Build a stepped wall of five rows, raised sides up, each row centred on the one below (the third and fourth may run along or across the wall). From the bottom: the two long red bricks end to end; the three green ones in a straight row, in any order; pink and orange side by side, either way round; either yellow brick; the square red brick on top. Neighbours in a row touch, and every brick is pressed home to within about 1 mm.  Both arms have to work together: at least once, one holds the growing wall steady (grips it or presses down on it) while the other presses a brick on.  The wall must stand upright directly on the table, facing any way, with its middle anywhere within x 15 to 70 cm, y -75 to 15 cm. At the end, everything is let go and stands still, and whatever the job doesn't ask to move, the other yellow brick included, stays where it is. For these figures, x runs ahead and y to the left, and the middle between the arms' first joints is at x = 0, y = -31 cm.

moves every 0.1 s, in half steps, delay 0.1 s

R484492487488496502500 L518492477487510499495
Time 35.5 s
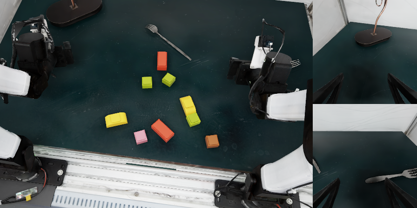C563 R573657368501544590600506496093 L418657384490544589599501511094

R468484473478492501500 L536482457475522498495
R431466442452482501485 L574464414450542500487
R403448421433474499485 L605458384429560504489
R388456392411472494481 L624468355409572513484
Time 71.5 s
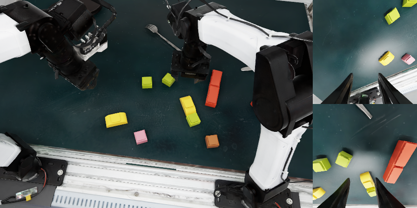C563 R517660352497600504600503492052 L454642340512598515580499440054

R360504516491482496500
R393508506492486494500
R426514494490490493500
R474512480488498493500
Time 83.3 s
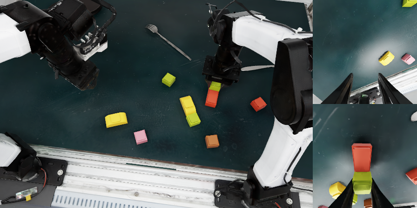C563 R548666348500600498596500472031 L454642340512598515580499440054

R501516498
R501516498
R501516498
R501516498
R501516498
R501516498
R501516498
R501516498
R501516498
R500496500502500501490
R500478500506500501490
R500478500506500501490
R500480500
R499482502
R499484502
R500490504506500501490
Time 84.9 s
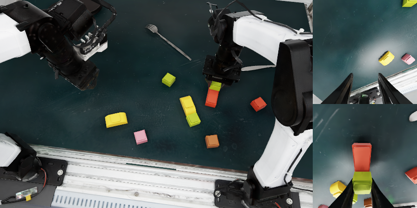C563 R548665348500600498596500472031 L454642340512598515580499440054

R499496506508500501490
R499498506508500501490
R498496510508500501490
R499492513508500501490
R499490513508500501490
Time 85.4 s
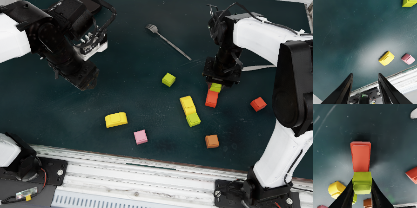C563 R549666348499600499596500472031 L454642340512598515580499440054

R500490511508500501490
R500490511508500501490
R499492508506500501490
R499496506
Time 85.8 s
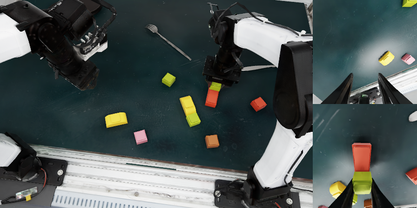C563 R548665349499600501596501472031 L454642340512598515580499440054

hold
hold
hold
hold
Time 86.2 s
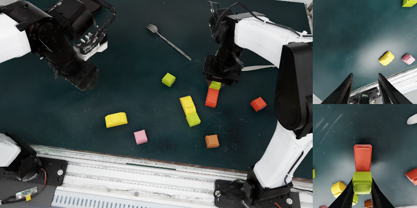C563 R548665349499600502596502472031 L454642340512598515580499440054

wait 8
R501504498
R501508498496500500490
R502512496
R502514496
R502520496492500499490
R502524494492500499490
R502536490486500498490
R504548486482500497490
R505556485480500496490
R505566478476500496490
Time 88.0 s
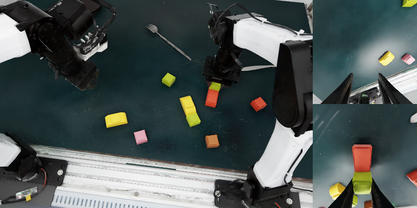C563 R548666349499600500596501472031 L454642340512598515580499440054

R505566478476500496490
R504566476477500497490
R503538484490500498490
R501510492500500500490
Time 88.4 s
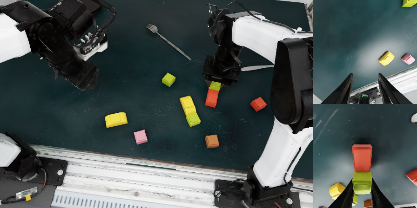C563 R548666349500600498596500472031 L454642340512598515580499440054

R501512492
R501512494
R500514496
R500514496
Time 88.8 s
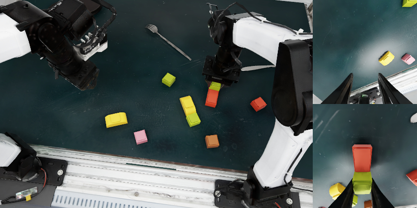C563 R548666349499600500596501472031 L454642340512598515580499440054

R500514496
R500514496
R500512496
R501512494
R502512494
R502512494
R501512494
R501512494
R501512494
R502530490489500500490
R503548484482500497490
R504560480477500497490
R504570476476500496490
R506570472476500496490
R505564474477500497490
R503532484490500498490
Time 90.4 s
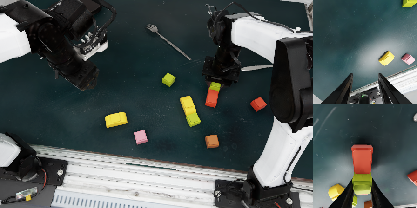C563 R548667349500600497596499472031 L454642340512598515580499440054

R501502494502500501490
R501504494
R501504494
R500504496
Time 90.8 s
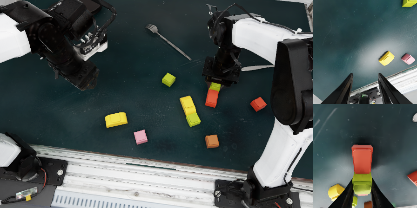C563 R548667349500600499596500472031 L454642340512598515580499440054

R500504496
R500504496
R500504496
R500504496
R500504496
R500504496
R502504496
R502504496
R500504496
R500504496
R501498498498500499522
R500492500500500500522
R500476500500500500520
R499458502
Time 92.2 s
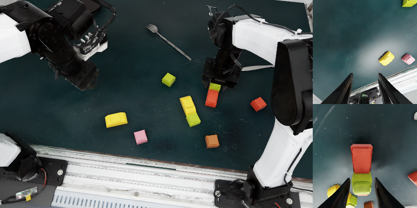C563 R549668348500600499596500472051 L454642340512598515580499440054

R500440504
R498424510
R477422518506506501500
R454428520506512501500
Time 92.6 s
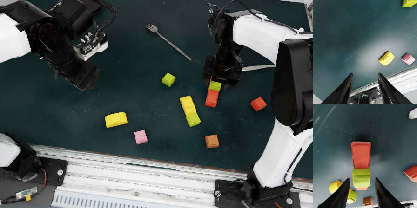C563 R548663348500600497596499471051 L454642340512598515580499440054

R410446526506526501500
R370462533504536502500
R351490538500546500500
R349512537497554501500
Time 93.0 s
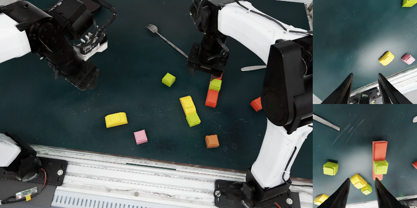C563 R530657354499600502592501461051 L454642340512598515580499440054

R384520526497550501500
R417518521498544499500
R458504512500532500500
R483492510500520500500
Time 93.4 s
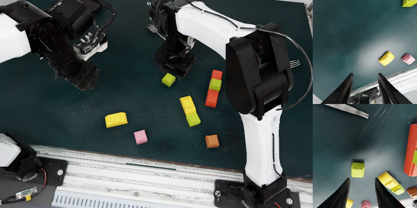C563 R513663357500600500583500445051 L454642340512598515580499440054

R495488507500512500500
R495486507501506503500
R495486507
R495486507
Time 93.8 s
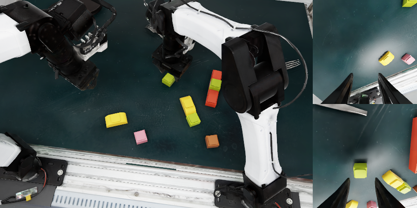C563 R513663357500600500580500441051 L454642340512598515580499440054

R496488505
R497492503
hold
hold
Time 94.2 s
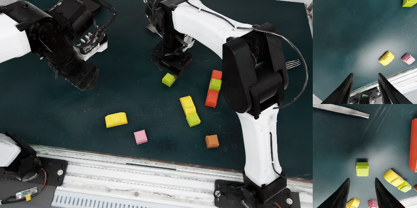C563 R513661358499600501580501440051 L454642340512598515580499440054

hold
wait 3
R499528502
R498556504
R498568504
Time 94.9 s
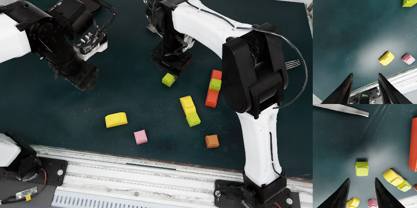C563 R512663358499600501580501440051 L454642340512598515580499440054

R500572500
R499546502
R498524506
R498508506
